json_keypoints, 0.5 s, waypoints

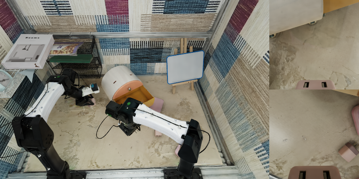R 204 -45 185, 20 -9 -98, 65 -73 20, 41. L 376 191 190, 15 -52 -84, -98 -20 -5, 41. Camera -112 -45 889, 63 -2 -78, -3 -100 0
{"right": {"points": [179.8, -33.8, 302.2, 184.2, -22.7, 179.0, 223.7, -67.2, 191.4]}, "left": {"points": [358.0, 254.1, 291.0, 346.4, 185.0, 189.0, 405.7, 197.4, 191.9]}}

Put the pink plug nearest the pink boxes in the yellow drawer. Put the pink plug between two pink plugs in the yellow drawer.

{"right": {"points": [294.2, -26.5, 370.2, 315.0, -11.9, 251.2, 353.0, -8.7, 265.1]}, "left": {"points": [364.0, 258.0, 288.1, 353.0, 187.3, 189.7, 392.7, 193.2, 189.2]}}
